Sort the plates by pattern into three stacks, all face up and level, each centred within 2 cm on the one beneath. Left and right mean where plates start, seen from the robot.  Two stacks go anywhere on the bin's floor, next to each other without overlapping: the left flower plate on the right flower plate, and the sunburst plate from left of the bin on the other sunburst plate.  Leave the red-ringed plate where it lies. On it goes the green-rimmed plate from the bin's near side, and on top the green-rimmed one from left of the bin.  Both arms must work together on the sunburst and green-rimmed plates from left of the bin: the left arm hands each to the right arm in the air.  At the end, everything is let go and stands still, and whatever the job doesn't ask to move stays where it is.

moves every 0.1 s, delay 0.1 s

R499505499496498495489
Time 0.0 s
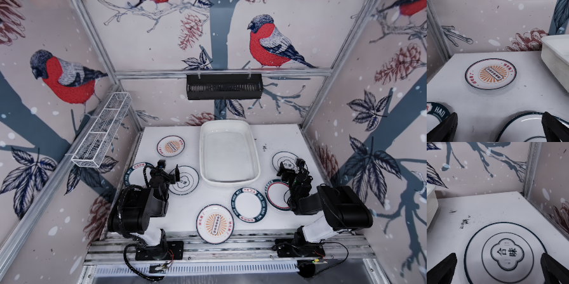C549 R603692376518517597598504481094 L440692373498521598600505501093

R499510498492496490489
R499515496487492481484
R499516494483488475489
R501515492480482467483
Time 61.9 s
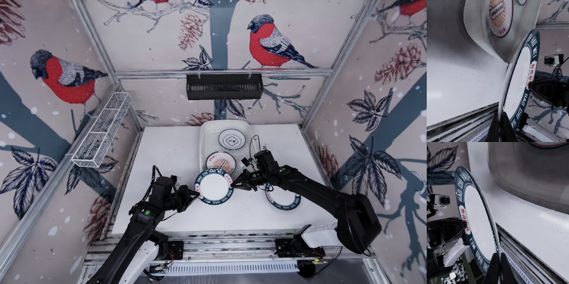C549 R521680338417555499555583497004 L484679328572553544546415527008

L500500499499500500521
R500496497500498503497 L499502498
R500495496500497503497 L499502499
R500495496500497503497 L499502499
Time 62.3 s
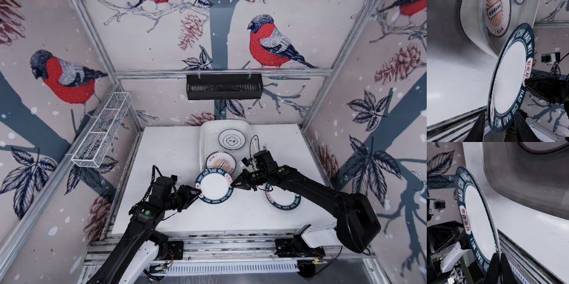C549 R521681339418557501557582496004 L484678328573552544545415526033

R500495495499497503497 L496503493497501502500
R500496495500497503497 L494503487496503502500
R500497496500498502497 L487498480496506503500
R500498497 L482492476498508503500
R507500497500500500497 L478494473498512506500
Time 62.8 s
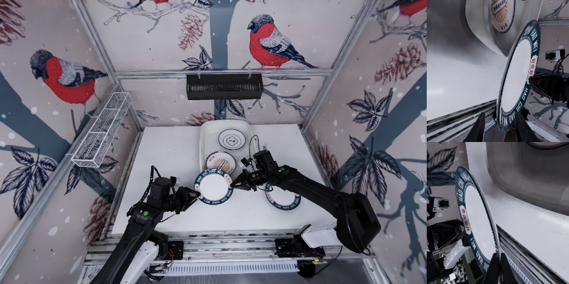C549 R520680338417556499556583497004 L482678326573554541547416527033

R513501496499502499497 L478501468497517509500
R530502494497506497497 L477508468495519511500
R545506491495509495497 L477512468493520510500
R563509489493514494497 L480512471493517507524
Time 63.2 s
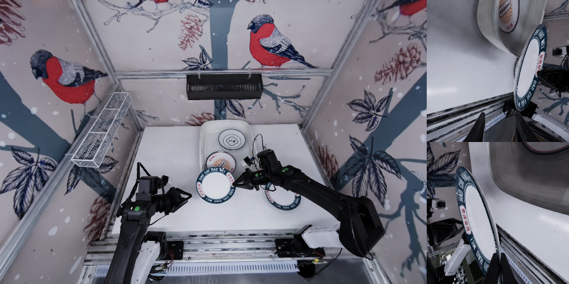C549 R525678339416555503554584497004 L473676322570561537557421524033

R573512487491518494497 L484509474494515505524
R578513484490522495497 L491505479496511502535
R578513481489524496497 L495501485497507500524
R575514480488526497497 L500500488497505499512
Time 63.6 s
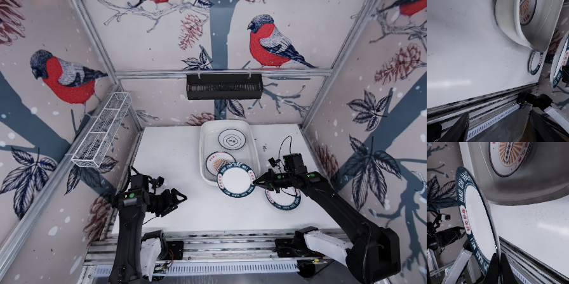C549 R549676340421557523554582483004 L466679319568568528565427521073

R571515479487528498497 L502499489496504498500
R566518477487528499497 L503499490496502497500
R561520476487528500497 L503499491495501497500
R559526475487526498497 L503499492495501497500
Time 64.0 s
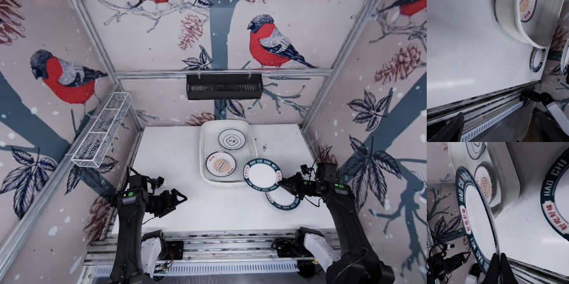C549 R580677340440561552545579459004 L465679319568569527566428519079

R557530475487524495497 L504499492495501497500
R546538476485515491497 L503499493496500497500
R537546477483508487497 L502498496498500498500
R519543480483501491497 L501498497
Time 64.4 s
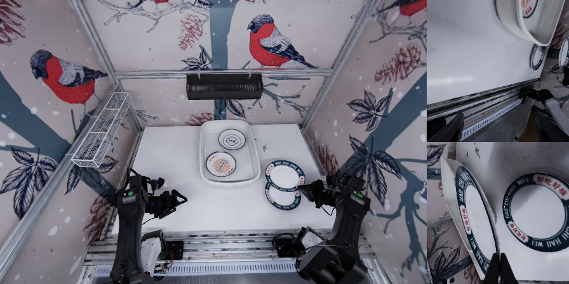C549 R599683336461568562541573445004 L466679317569568524565427521079

R509535483485500495497 L501499499
R503524486488500498497
R500518488490500501497
R498516488491501502497
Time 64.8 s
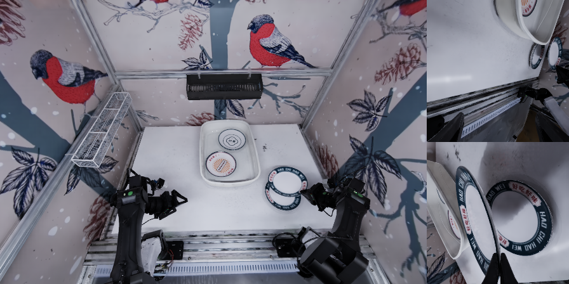C549 R602688335465574557546567442004 L466679317570568523565427521079

R496515488491501503497
R496514489491501503497
R496514488491501504497
R496512490492501504497
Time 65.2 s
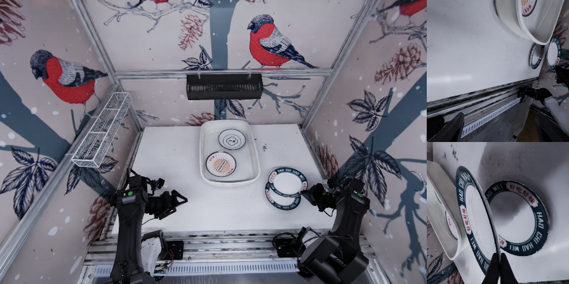C549 R602690334465576555546565440004 L466679317570568523565427521079

R496509492494501503497
R496505495496500502497
R498502497
R498500499
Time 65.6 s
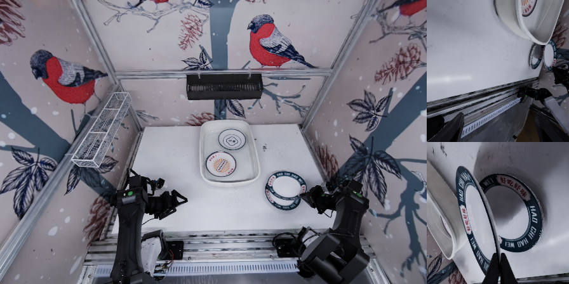C549 R602692332464578552545563437004 L466679317570568523565427521079

hold
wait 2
R501503501501501500497
R502507502502501499497
R500515501
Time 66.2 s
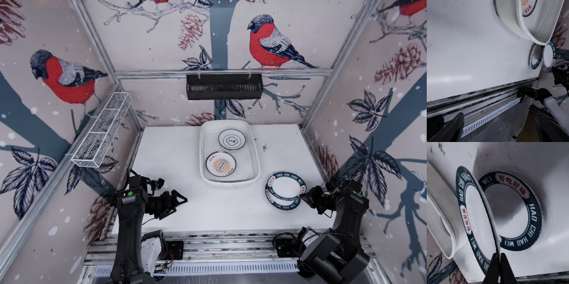C549 R601693331463578551544563436004 L466679317570568523565427521079

R499520500503500499497
R500518500503500499497
R501513502504500498497
R504510505505500497514
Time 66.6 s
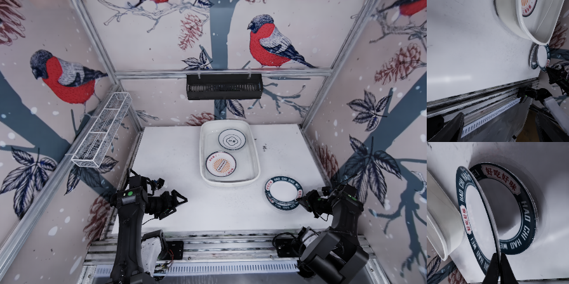C549 R600700330462578549543562434004 L466679317570568523565427521079

R504511506505500497508
R504513506505500498513
R503514505504500498505
R501514504503500499511
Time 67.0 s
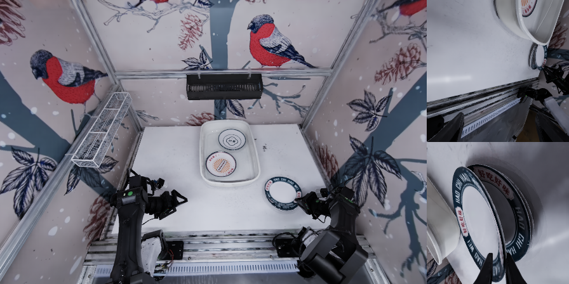C549 R600705330463578551543563435019 L466679317570568524565427521079

R500514502502499500507
R500510502
R500505503
R501500504503499499500
